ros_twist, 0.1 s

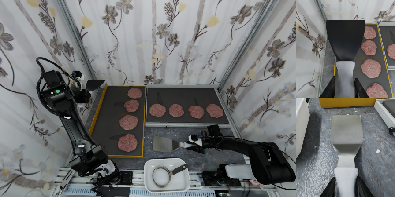R 180 -148 36, 9 83 -55, 99 -11 -1, 34. L 312 440 375, 70 -2 -71, -1 -100 1, 31. Camera -133 106 867, 65 1 -76, 1 -100 -1

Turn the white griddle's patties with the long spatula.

right_twist: {linear: {x: 0.001, y: -0.011, z: 0.091}, angular: {x: -0.12, y: 0.22, z: -0.21}}
right_gripper: {position: 0.000}
left_twist: {linear: {x: 0.000, y: 0.000, z: 0.000}, angular: {x: 0.00, y: 0.00, z: 0.00}}
left_gripper: {position: 0.000}
